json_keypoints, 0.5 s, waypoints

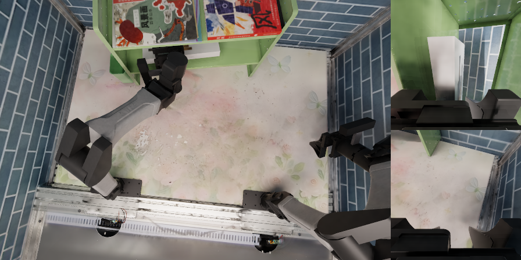R 248 -475 65, 58 25 -78, 38 -93 -2, 74. L 533 88 160, 91 22 -34, 33 7 94, 51. Camera 144 1 756, 15 1 -99, 9 -100 0
{"right": {"points": [178.9, -505.1, 158.4, 230.7, -431.6, 66.0, 266.3, -518.6, 64.6]}, "left": {"points": [423.3, 61.5, 200.9, 544.8, 91.0, 193.7, 521.1, 85.8, 126.6]}}

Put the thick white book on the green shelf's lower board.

{"right": {"points": [179.4, -504.9, 158.6, 231.2, -431.4, 66.3, 266.7, -518.4, 64.7]}, "left": {"points": [354.7, 54.9, 203.7, 476.3, 83.8, 193.9, 450.2, 79.8, 126.4]}}
